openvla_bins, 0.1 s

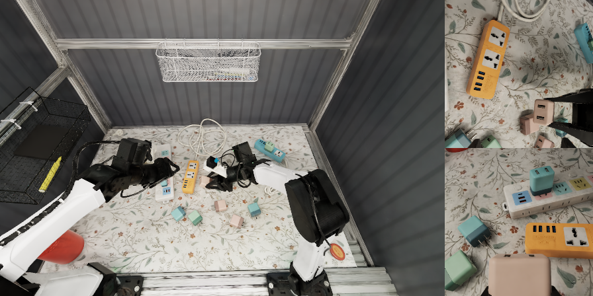R -52 134 766, -87 32 37, 2 -73 69, 39. L -184 85 688, 44 6 90, 81 -46 -37, 61. Camera 793, 0 -63 -77

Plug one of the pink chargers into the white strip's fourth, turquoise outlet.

123 126 125 128 124 131 70 132 133 130 128 134 124 166
